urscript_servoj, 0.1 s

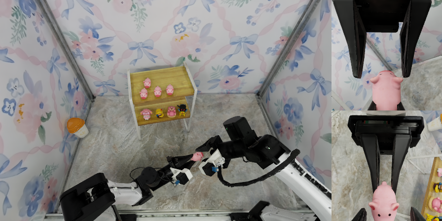R joints 35 68 72 -57 -29 -92, 198 -69 263, 15 69 -70, 63 48 61, 47. L joints -57 85 20 76 6 39, 197 -34 228, 44 -88 18, -64 -45 -62, 21. Camera -79 63 907, 61 1 -79, -1 -100 -2
servoj([0.6064, 1.1873, 1.2535, -0.9868, -0.4993, -1.6102]) # right
rq_move(125) # right
servoj([-0.9989, 1.4812, 0.3434, 1.3287, 0.0992, 0.6821]) # left
rq_move(197) # left

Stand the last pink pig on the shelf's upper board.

servoj([0.6160, 1.2048, 1.2243, -0.9528, -0.4792, -1.5871]) # right
rq_move(128) # right
rq_move(208) # left
